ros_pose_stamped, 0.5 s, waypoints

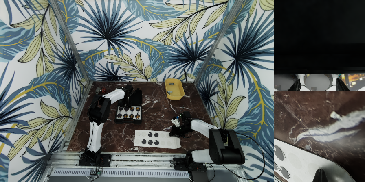R 185 -211 14, 2 50 -86, -2 -86 -50, 0. L 406 141 31, 14 -2 -99, 0 -100 2, 48. Camera -145 32 870, 66 2 -75, 4 -100 1
right_pose: {position: {x: 0.1853, y: -0.2109, z: 0.0138}, orientation: {x: -0.965, y: 0.011, z: -0.007, w: 0.260}}
right_gripper: {position: 0.0000}
left_pose: {position: {x: 0.4062, y: 0.1406, z: 0.0314}, orientation: {x: 0.998, y: -0.001, z: 0.069, w: 0.008}}
left_gripper: {position: 0.0485}

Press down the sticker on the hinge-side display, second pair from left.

right_pose: {position: {x: 0.1773, y: -0.2167, z: 0.0051}, orientation: {x: -0.971, y: 0.020, z: 0.009, w: 0.240}}
left_pose: {position: {x: 0.4049, y: 0.1156, z: 0.0358}, orientation: {x: 0.999, y: -0.004, z: -0.005, w: 0.052}}
left_gripper: {position: 0.0489}
